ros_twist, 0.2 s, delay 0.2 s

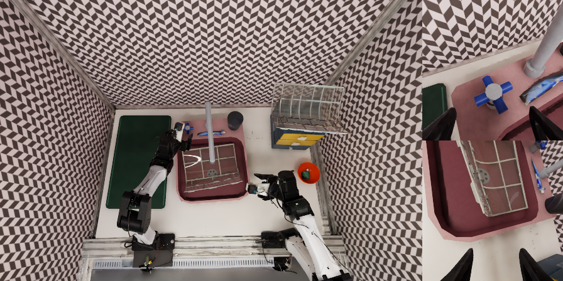R 252 -172 169, 47 55 -69, 87 -14 47, 50. L 505 163 136, 82 -34 -47, -39 -92 0, 83. Camera 89 27 1150, 35 0 -94, -1 -100 0

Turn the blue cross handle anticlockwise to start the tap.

right_twist: {linear: {x: -0.005, y: 0.048, z: -0.012}, angular: {x: -0.05, y: -0.02, z: 0.23}}
right_gripper: {position: 0.051}
left_twist: {linear: {x: 0.000, y: 0.000, z: 0.000}, angular: {x: 0.00, y: 0.00, z: 0.00}}
left_gripper: {position: 0.082}
